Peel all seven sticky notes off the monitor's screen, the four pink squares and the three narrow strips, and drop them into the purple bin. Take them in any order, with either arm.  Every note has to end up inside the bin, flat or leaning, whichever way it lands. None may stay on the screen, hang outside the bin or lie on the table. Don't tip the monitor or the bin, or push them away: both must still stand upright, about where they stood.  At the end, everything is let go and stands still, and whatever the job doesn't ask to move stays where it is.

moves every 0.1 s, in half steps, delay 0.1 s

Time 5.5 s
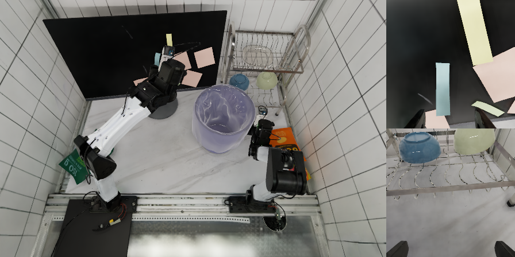C561 R580721389513543589599502484092 L470647403477531592594533512051

hold
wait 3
L496502504
L492506507
L485510515
L483514517502502500500
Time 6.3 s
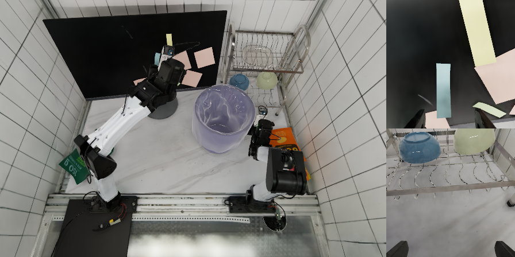C561 R580721389513543589599502484092 L469647404477531592593533512051

L487516519
L491510519
L493494518506502496500
L495496520506502496500
L497502522
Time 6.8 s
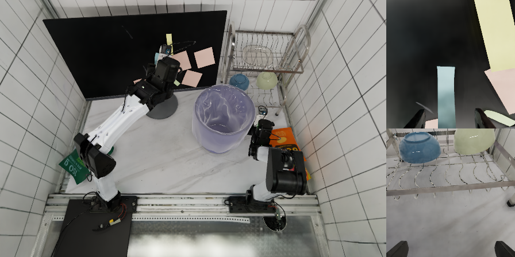C561 R580721389513543589599502484092 L466650408477531592593534512051

L498510524
L499514522500502500495
L501516520500502500495
L499510514500502498490
L499504510500502498490
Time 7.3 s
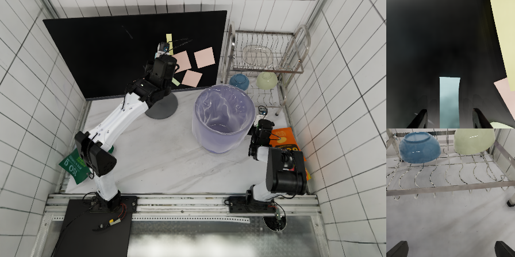C561 R580721389513543589599502484092 L465650412477530592593534512044

L500504506500502498490
L502504504500502500490
L504502502502502500490
L504502502502502500490
L504502502502500498490
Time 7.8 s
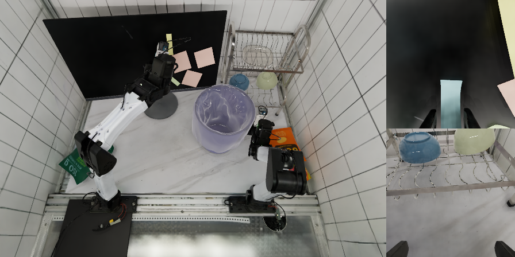C561 R580721389513543589599502484092 L464650413478530593594533512025

L502506500500500500490
L500506500500500500490
L500506500500500500493
L500506498498500500495
L500506498498500500495
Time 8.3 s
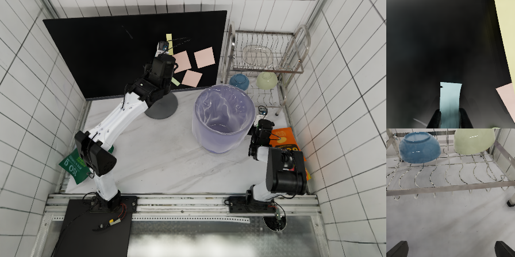C561 R580721389513543589599502484092 L464650413478529593594533512018

L500506498498500502505
L500506498
L500506498
L500506498
L500506498
L500506498
L500506498
L500506498
L500506498
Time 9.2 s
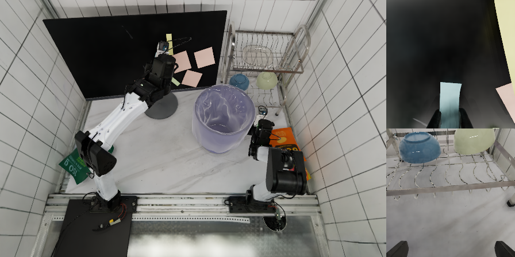C561 R580721389513543589599502484092 L465650413477529593594533512018

L500506500
L500504498
L500504500
L500504500
L500504500
L500504498
L500504500
L500504500
L500504500
L500504500
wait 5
L503500492
L505498484
L514496467498502498500
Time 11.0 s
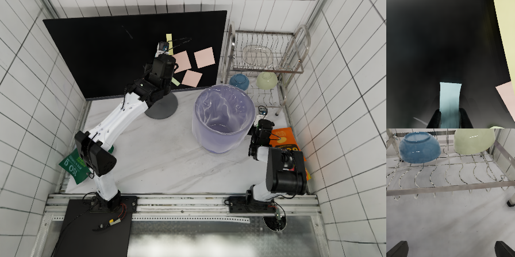C561 R580721389513543589599502484092 L465651412477531592593535511018

L521488451
L548476431505504488500
L566466414507506482500
L586462405508508476500
L598462406508510470500
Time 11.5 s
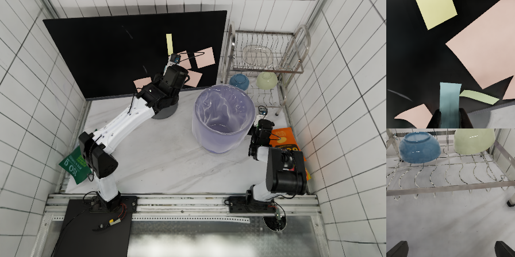C561 R580721389513543589599502484092 L477660400484541590592539499018

L610462413508512468500
L621466424508512466500
L630482434506512468500
L636496439502514470500
L638502439502516470500
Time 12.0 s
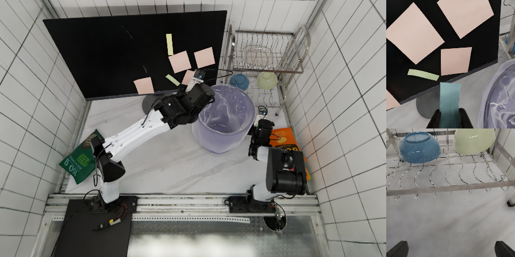C561 R580721389513543589599502484092 L504662383502546589594529483018

L640496437502518466500
L628490442502518466500
L620484447502516464500
L590480464502512468500
L570474474504508470500
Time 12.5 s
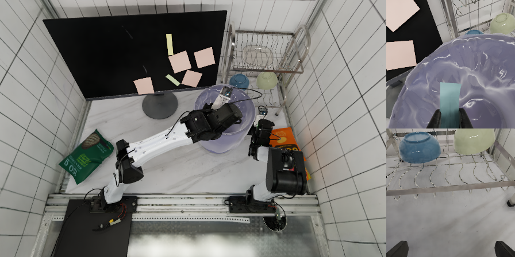C561 R580721389513543589599502484092 L526668371517549585593522469018

L543466489506502474527
L526460498506500476527
L518456501508498476517
L514458501507498478500
L514458501507498478500
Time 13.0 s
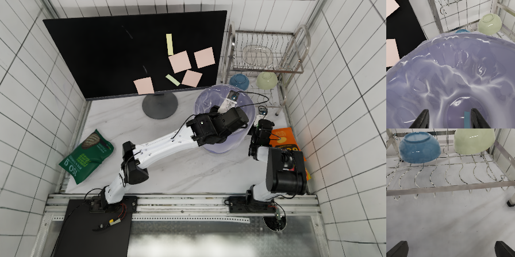C561 R580721389513543589599502484092 L532670369521550584592518466044

L514458501507498478500
L512460501507498480500
L512462501507498482500
L508468501507498486500
L502476502505498490500
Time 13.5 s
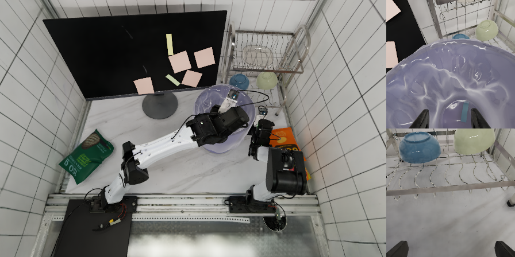C561 R580721389513543589599502484092 L534667369525547585593512466044

L498488504
L494492504
L492494501
L492496501
L494496502
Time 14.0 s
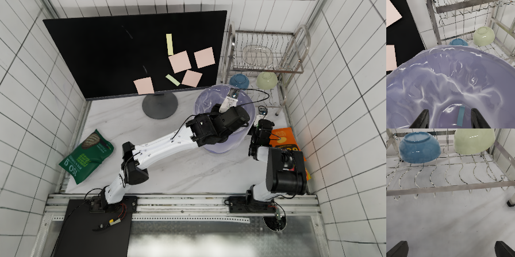C561 R580721389513543589599502484092 L534666369525545585594510467044

L494496500
L494496500
L496498500
L496498500
L496498500
L496498500
L496498500
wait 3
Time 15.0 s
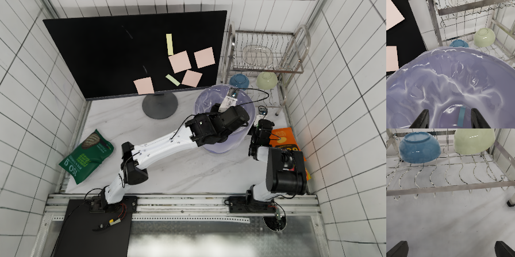C561 R580721389513543589599502484092 L534665369525545586594510467044

L500504500
hold
hold
hold
hold
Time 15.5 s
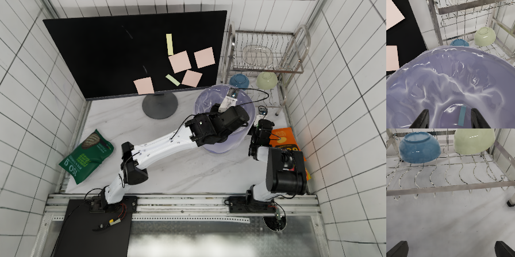C561 R580721389513543589599502484092 L534665369525545586594511467044

L487492509504496500500
L473482518506492500500
L444462534510484499500
L419442549516476497500
L389424569522468495500
L375412578526464494500
L371408582529462492500
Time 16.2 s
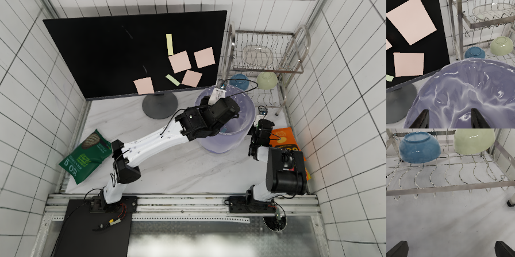C561 R580721389513543589599502484092 L517655378512538592598512482044

L373410582529462492500
L376418586528464494500
L380426591528466496500
L396442592524472498500
L412450591522476497500
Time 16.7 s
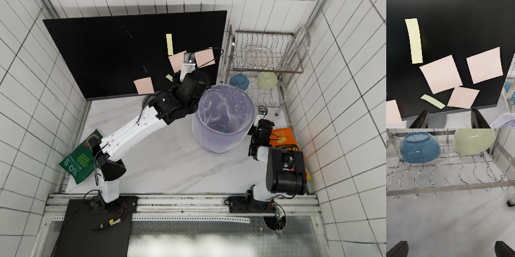C561 R580721389513543589599502484092 L493640393492523597599508507044

L443468583518486497500
L463482576512492499500
L490496561508500501500
L511506553504506500500
L526518540502508502500
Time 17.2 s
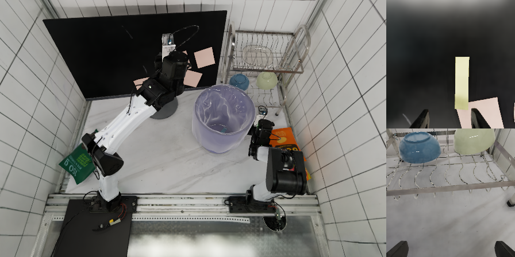C561 R580721389513543589599502484092 L477632407479514597598504520044

L530522530500508502500
L529522524500508502500
L527520522498508502500
L525520522498508502500
L525520522498508502500
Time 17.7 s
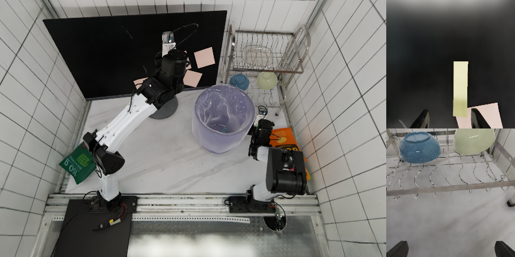C561 R580721389513543589599502484092 L478632408480513597598504519044

L521522517498506502500
L513514513
L506504504
hold
L498496500
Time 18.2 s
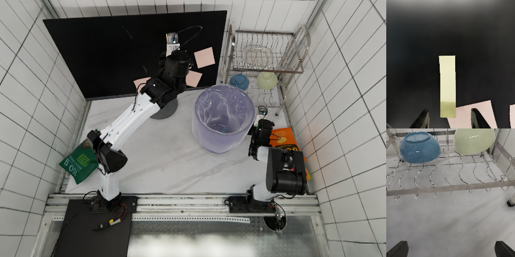C561 R580721389513543589599502484092 L481635411484514598599505516044

hold
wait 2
L498500506
L499500512
L499500522
L500504528
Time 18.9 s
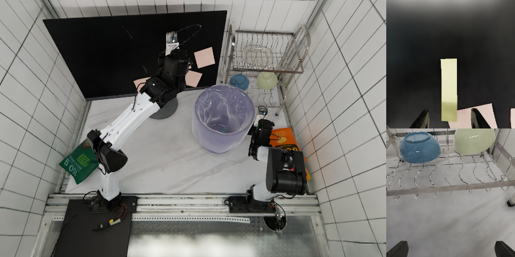C561 R580721389513543589599502484092 L480634412483513598598504517044

L500510530
L500514530498500502500
L500514526498502502495
L499512520498502502495
L497508514498502502495
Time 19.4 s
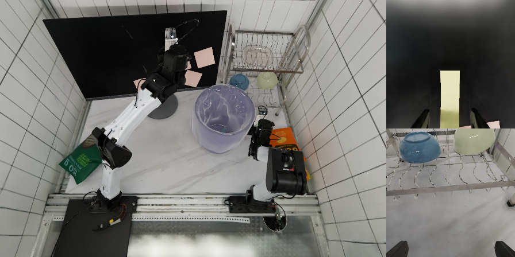C561 R580721389513543589599502484092 L479635417482513597598503518041

L497504510
L502502506500502502495
L504502504500502502490
L504502502500502500490
L504504502500500500490
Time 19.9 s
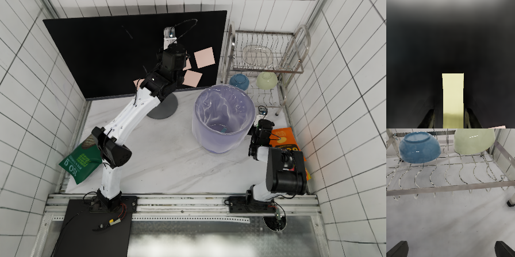C561 R580721389513543589599502484092 L478635419482513598598504517030

L504504502500500500490
L504504502500500500490
L502504502500500500491
L500504500500500500493
L500504500500500502495
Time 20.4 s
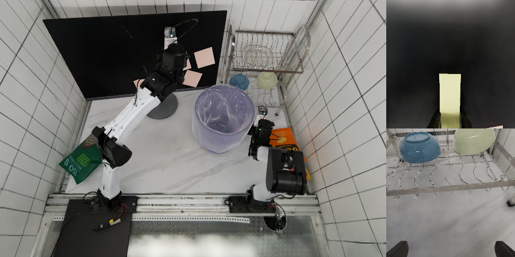C561 R580721389513543589599502484092 L479635419483513598599504516018

L500504500500500502495
L500504500498500502505
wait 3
L501502492
L503502484
L512502465
L519504449496502500500
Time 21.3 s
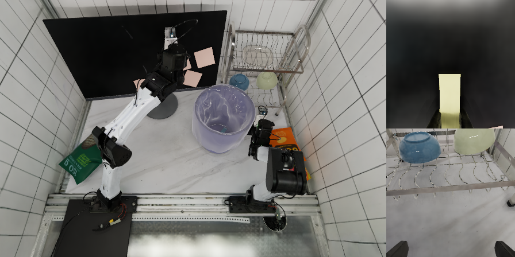C561 R580721389513543589599502484092 L479635419483513598599504517018

L539512426490506501500
L558508407488508497500
L573508392486512495500
L581514387484514493500
L583522391482516493500
